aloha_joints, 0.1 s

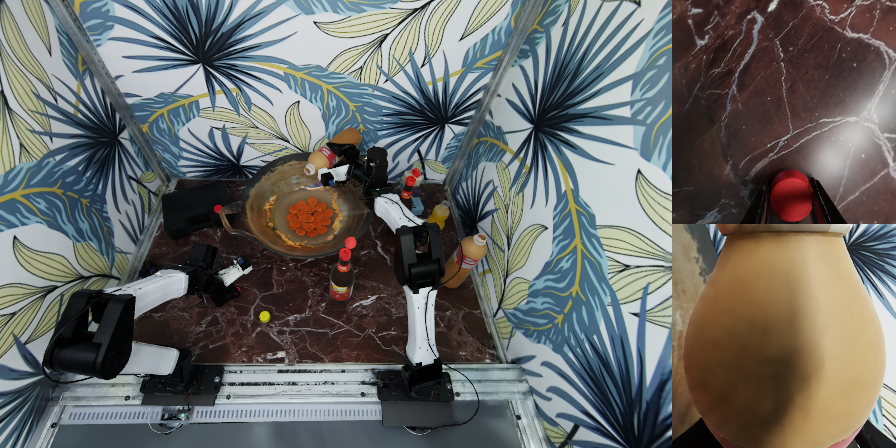R joints 13 129 105 23 -37 -83, 602 -54 273, 63 77 -3, 12 -6 99, 66. L joints -7 80 32 -23 15 38, 249 227 15, 26 -30 -92, -73 -68 1, 28. Camera -128 -67 902, 59 -2 -81, 2 -100 4
[-0.130, 1.393, 0.550, -0.407, 0.257, 0.670, 0.30, 0.222, 2.246, 1.825, 0.402, -0.646, -1.457, 0.72]

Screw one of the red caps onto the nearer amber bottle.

[-0.118, 1.312, 0.599, -0.562, 0.260, 0.683, 0.00, 0.219, 2.282, 1.810, 0.462, -0.628, -1.592, 0.28]
